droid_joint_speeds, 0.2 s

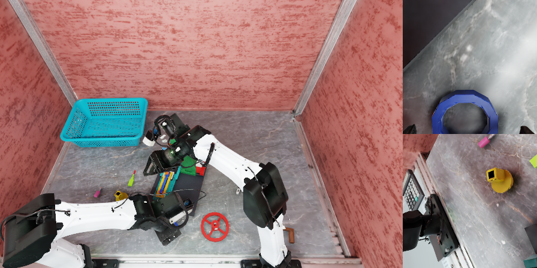R joints 43 113 101 -49 -44 16, 262 102 205, -21 75 -63, 55 -45 -70, 26. L joints -64 88 48 -34 -2 -7, 137 39 33, 15 -21 -97, -84 -55 -1, 74. Camera -123 -66 882, 63 -1 -78, 0 -100 1

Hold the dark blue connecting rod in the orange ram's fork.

[0.00, 0.00, 0.00, 0.00, 0.00, 0.00, 0.73, 0.00, 0.08, -0.04, 0.11, 0.00, 0.00, 0.23]
